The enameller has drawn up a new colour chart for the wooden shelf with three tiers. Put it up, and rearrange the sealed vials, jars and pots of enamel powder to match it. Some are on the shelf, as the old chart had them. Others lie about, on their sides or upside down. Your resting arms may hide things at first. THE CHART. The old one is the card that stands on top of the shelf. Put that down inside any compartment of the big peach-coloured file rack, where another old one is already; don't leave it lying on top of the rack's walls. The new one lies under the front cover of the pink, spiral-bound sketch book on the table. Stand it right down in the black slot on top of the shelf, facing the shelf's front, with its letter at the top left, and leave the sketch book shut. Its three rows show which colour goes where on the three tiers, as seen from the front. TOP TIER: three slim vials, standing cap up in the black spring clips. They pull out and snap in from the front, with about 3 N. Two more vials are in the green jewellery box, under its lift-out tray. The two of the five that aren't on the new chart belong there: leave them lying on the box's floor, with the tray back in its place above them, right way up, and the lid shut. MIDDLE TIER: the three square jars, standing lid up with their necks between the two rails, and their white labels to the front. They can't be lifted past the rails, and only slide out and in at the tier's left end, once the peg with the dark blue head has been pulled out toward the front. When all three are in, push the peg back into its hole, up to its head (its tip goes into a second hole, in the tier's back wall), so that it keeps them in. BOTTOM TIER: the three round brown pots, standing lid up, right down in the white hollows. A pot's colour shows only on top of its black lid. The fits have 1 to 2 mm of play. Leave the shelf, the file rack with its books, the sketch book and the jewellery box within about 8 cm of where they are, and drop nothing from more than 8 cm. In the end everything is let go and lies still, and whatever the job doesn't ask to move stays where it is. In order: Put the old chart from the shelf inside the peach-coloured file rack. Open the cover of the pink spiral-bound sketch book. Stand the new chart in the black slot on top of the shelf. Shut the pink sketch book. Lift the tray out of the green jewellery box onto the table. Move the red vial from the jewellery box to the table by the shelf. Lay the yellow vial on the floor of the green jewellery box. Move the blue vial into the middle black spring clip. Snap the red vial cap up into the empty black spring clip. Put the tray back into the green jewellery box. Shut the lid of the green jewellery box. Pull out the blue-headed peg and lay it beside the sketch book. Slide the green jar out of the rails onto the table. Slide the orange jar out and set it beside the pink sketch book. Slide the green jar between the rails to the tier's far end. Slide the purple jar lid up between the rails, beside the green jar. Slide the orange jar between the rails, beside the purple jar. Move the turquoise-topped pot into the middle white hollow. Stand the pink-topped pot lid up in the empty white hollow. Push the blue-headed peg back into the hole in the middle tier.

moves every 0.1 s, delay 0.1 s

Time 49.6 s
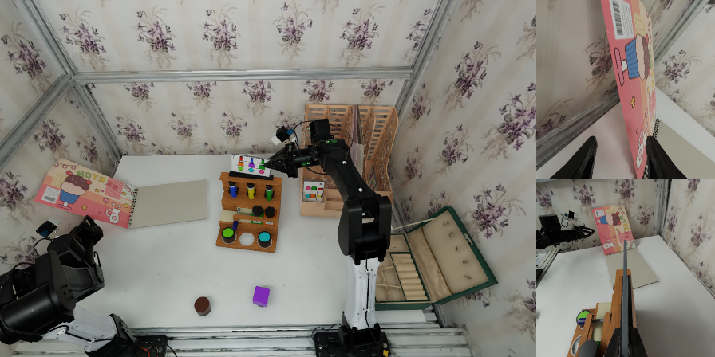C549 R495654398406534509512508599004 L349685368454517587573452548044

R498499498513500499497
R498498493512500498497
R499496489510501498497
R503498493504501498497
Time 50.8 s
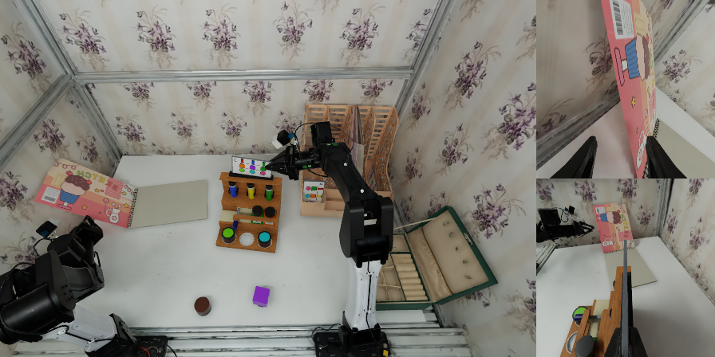C549 R496655397407535510511502599004 L349685368454517587573452548044

R500512499498500491497
R498509501498501491497
R496507501498502493497
R497507501500502494497
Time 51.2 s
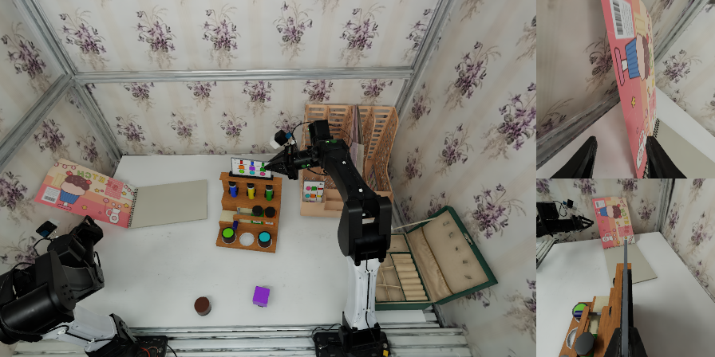C549 R496656397408539509511502599004 L349685368454517587573452548044

R499506502500502495497
R499506501500502495497
R500506502500502496497
R500506502500502496497
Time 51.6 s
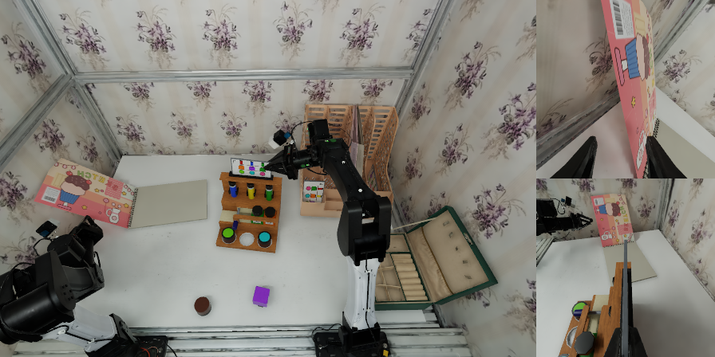C549 R496656397409540510511502599004 L349685368454517587573452548044

R500506502500502496497
R500506501500501497497
R500505501500501497497
R500505501
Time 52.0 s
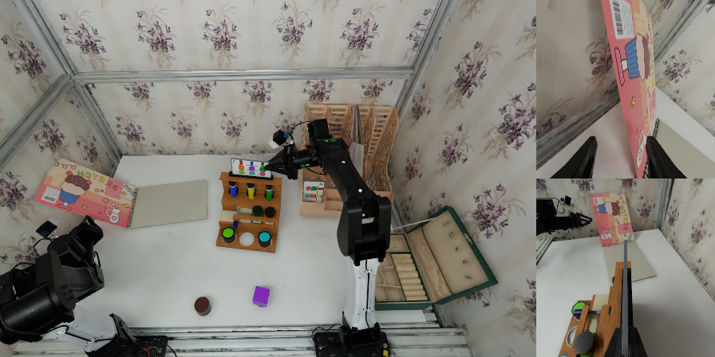C549 R495656397409541510511501599004 L349685368454517587573452548044

R500505501
R500505501
R500505501
R500505501
R500505501
R500505501
R501505501
R500504501
R500505501500501499526 L497502509
R500504501500501499526 L494504519499500499500
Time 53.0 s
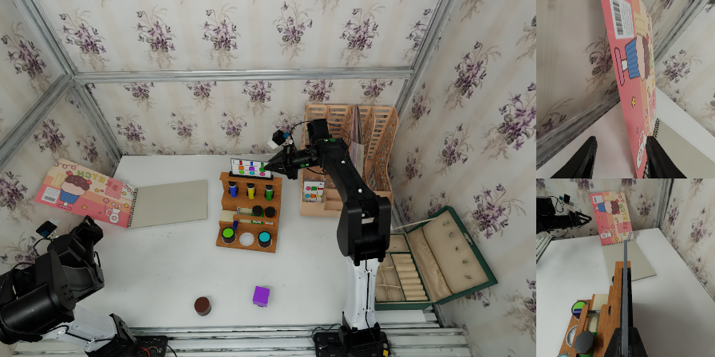C549 R496657398411544511513501599010 L349685368454517587573452548044

R500503497499499500520 L497506527496502501500
R498494492499496504500 L501505528493503503500
R505489487497495506500 L513500521491505508493
R512485483495495506500 L520496513489506512493
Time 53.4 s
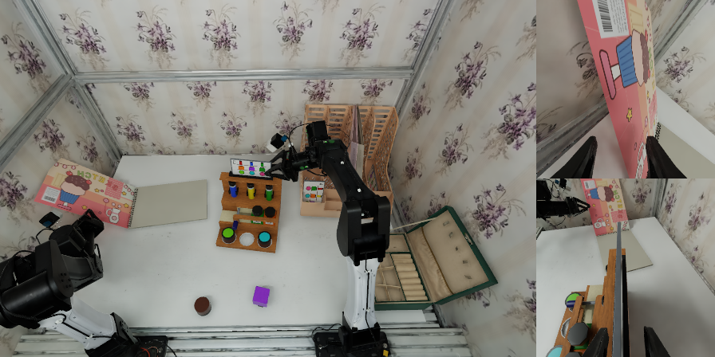C549 R497661398413548512514501599029 L348685377457520588576455547041

R525475495498500507500 L525491506489506515492
R535464508502505508500 L526481504491506516495
R540466508501517508500 L526476503493505517492
R540473500497526508500 L526478502493504517494
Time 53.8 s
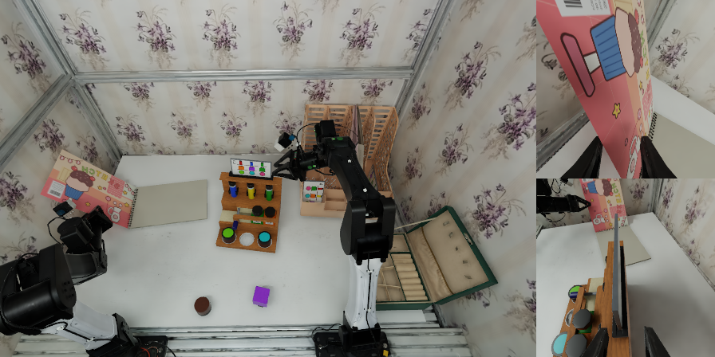C549 R507659400415549518521502598029 L356682380461522589585471545031

R537483482491533507500 L532479503493505517494
R535477476492537507500 L538478504494506518500
R537478475492539507500 L544478506495507518500
R538484476491540506500 L546480506496508519500
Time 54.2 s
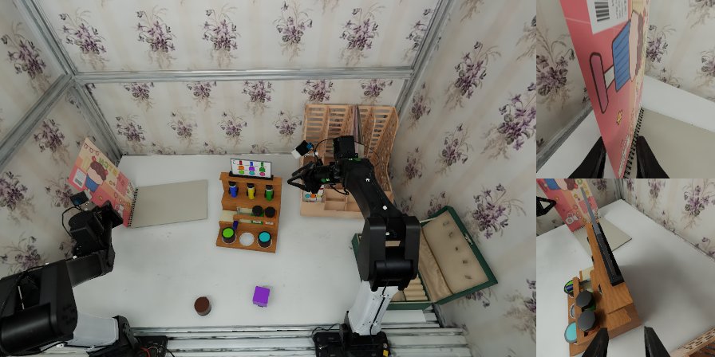C549 R517664391424555534550515585029 L367676382465521591591485539026

R541491477490541506500 L546485506497508519505
R541497476489542505500 L545486505498509519505
R540499473488542505500 L545493504498509519509
R541500471488542504500 L545497503498509519506
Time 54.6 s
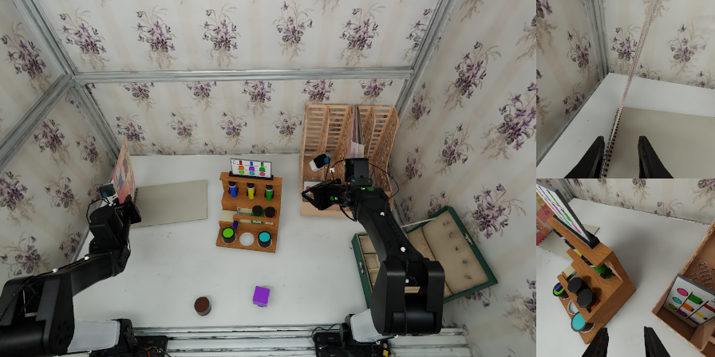C549 R529669381444563553580524555029 L384673385474519595596503526031

R540501470489542504500 L544505502497508518508
R540504468488542504500 L543513501496507517506
R539506466487542504500 L541525500493507516509
R539506466488542503500 L539530498491506516506
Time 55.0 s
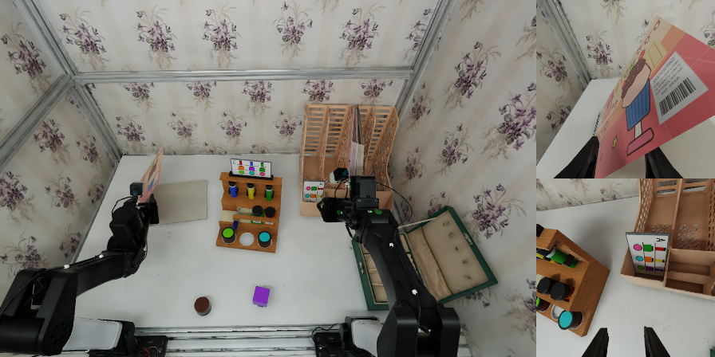C549 R544672370474573563596526510029 L403676387484520597597523511043

R538507465488542503500 L537535497489506515508
R536508463488542503500 L536539496487506514506
R535508463489542503500 L528539496487505511506
R534509462489542503500 L522537498487504509500
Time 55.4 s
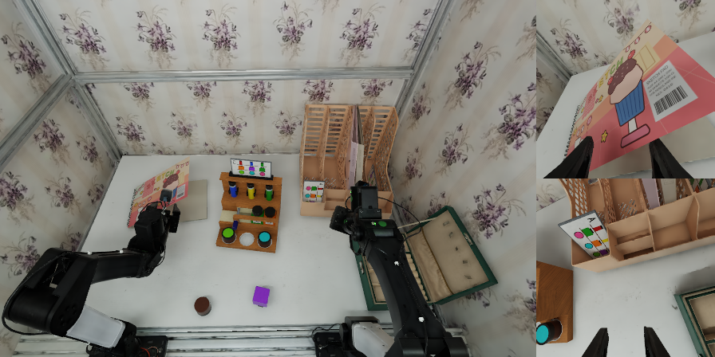C549 R554676361498581559594522473029 L415688387489531595593536499052

R534509463489541503500 L516535499486503507505
R533509463490541503500 L514537498485502506500
R533508464491541503500 L514538496483502504505
R533507466491542502500 L513541493482502503500
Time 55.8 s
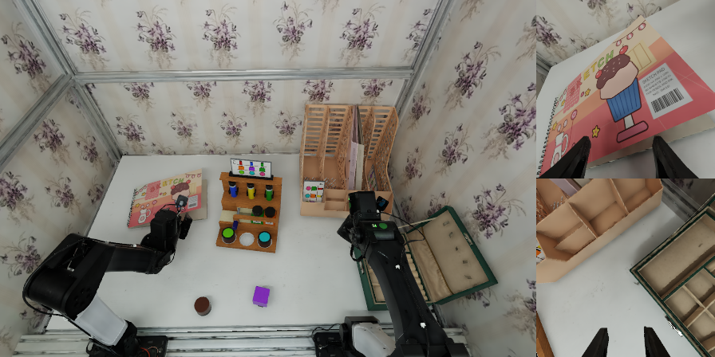C549 R566681349522589541573513433029 L422701387491546589590542487058

R533506467491542502500 L511532493483501501500
R533504469492542501500 L509525492485500499500
R532502474494539501500 L509515492489499498500
R532502478495537501500 L509510491492499497500
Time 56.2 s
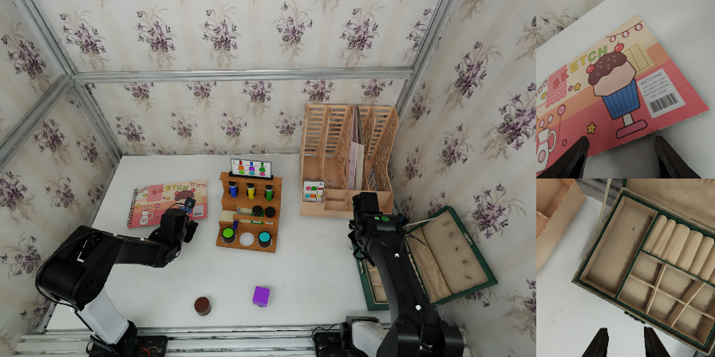C549 R577686339535592516542500409029 L424708387491557582589542481059

R528506488498529501500 L506511484493499499500
R526510497502522501500 L502511478493498501500
R518515496502514501500 L499500471494498501500
R513521493501509502500 L495489465495498502500
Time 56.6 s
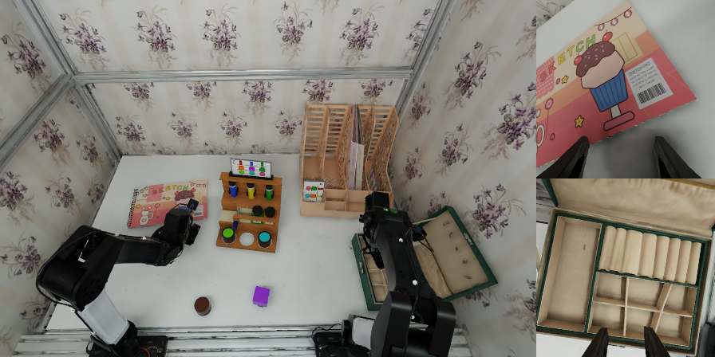C549 R586690335538592501519494402029 L426711383491562578589540478059

R505516494501506502500 L496472468500499500500
R502507499502504502500 L499462474504499498500
R500499504504502502500 L500476482503499498500
R500498503504502502500 L498493486
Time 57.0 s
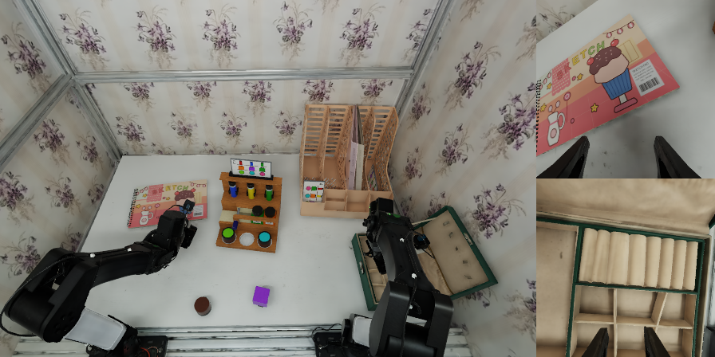C549 R588695332538593497515491402029 L426697378494557582590539479059

R499497503504502502500 L496509488496498501500
R499497503504502502500 L496511488496498502500
R499498502504502502500 L496509490497498501500
R498498502504502502500 L497507491
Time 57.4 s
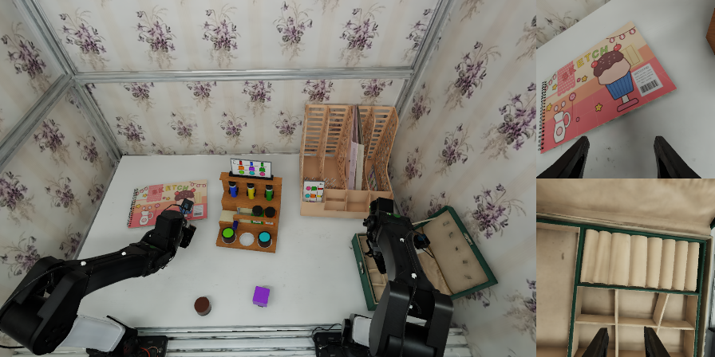C549 R588695332538593497515491401029 L426698376493559580590539479059

R498498502503501502500 L498505493
R497498502 L499501497
R498499501 L499498499
L499497500
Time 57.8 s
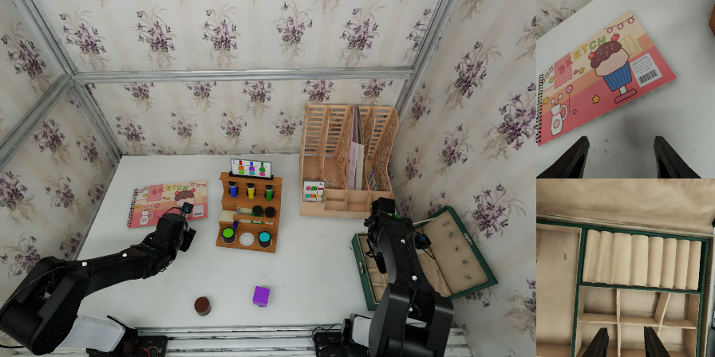C549 R588695333537593499514494401029 L425700374492561579590539479059

L500497500
hold
hold
hold
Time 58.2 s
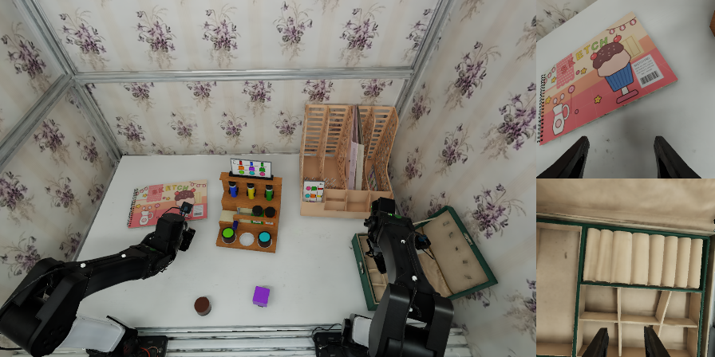C549 R588695333536593500514494401029 L425699374492560579590539480059

hold
R505507511505499498500
R510516521509499497500
R512525517507499497500
R512533507502499499500
R509531499498499500500
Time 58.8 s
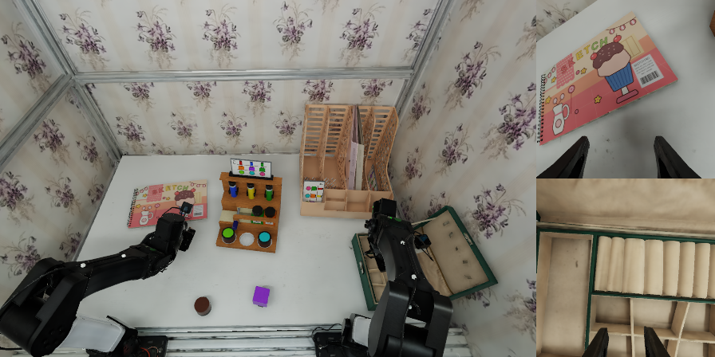C549 R590698336538592505513501401029 L425699374492560579590539480059

R507527495496499501500
R503518497497499501500
R501512498497498501500
R499510498498498501500
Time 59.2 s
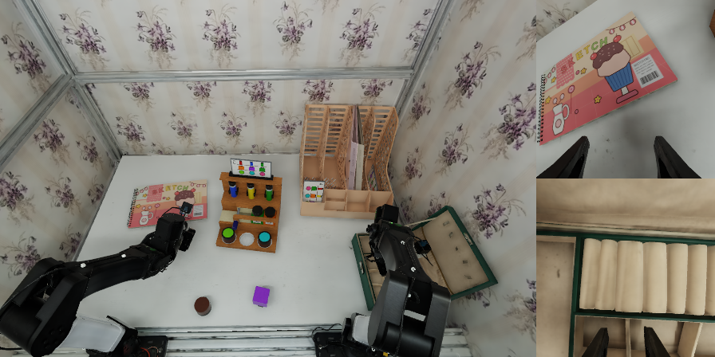C549 R592703335538593504511499401029 L425699374492560579590539480059

R499509497497498501500
R499509497497498501500
R499509496497498501500
R499508496
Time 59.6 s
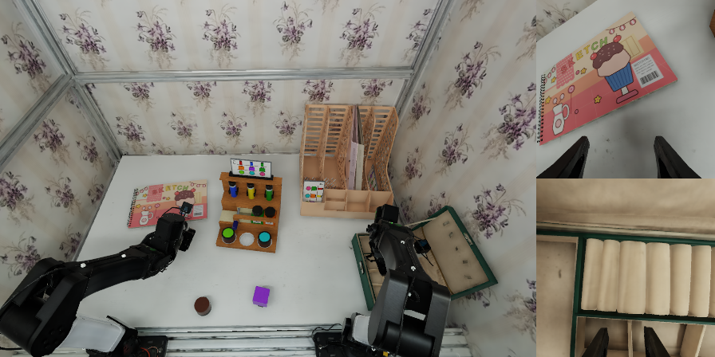C549 R592704335537593503512499401029 L425699374492560579590539480059

R499505498
R500502500499500500470
R500501501500500500470
R500500500500500499488
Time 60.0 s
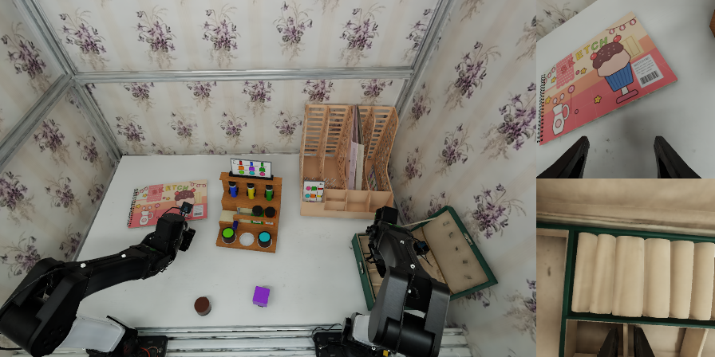C549 R592706335537593502513497401007 L425699374492560579590539480059

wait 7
R501497499499501500498
R501494497497500501498
R502489498496501501498
R502485499496501501498
R501478500
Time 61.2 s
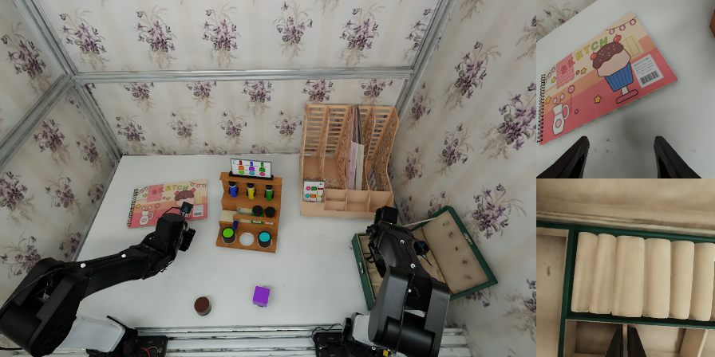C549 R592705334536593500513495401002 L425699374492560579590539480059

R500475499
R500473497
R500471496
R498469494500502499498
